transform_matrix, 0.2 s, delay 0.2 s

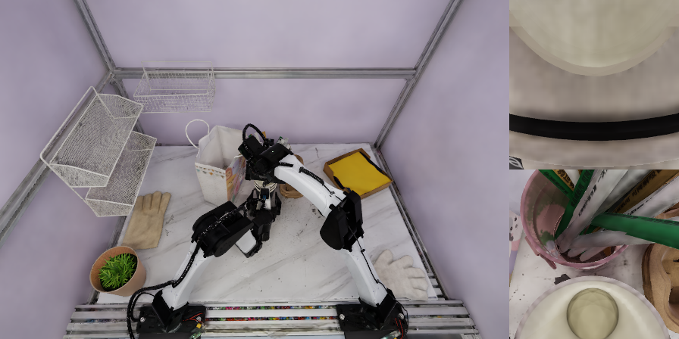R 440 5 157, 52 -8 -85, -15 -99 1, 93. L 422 9 51, 99 -10 -9, -10 -99 -2, 85. Camera -119 58 876, 63 -1 -78, -1 -100 0
right matrix: 0.844 -0.146 0.517 0.440 -0.120 -0.989 -0.083 0.005 0.523 0.008 -0.852 0.157; gripper: 0.093
left matrix: 0.091 -0.099 0.991 0.422 -0.029 -0.995 -0.097 0.009 0.995 -0.020 -0.094 0.051; gripper: 0.085

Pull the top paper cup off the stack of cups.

right matrix: 0.863 -0.136 0.487 0.438 -0.112 -0.991 -0.078 0.008 0.493 0.013 -0.870 0.146
left gripper: 0.084
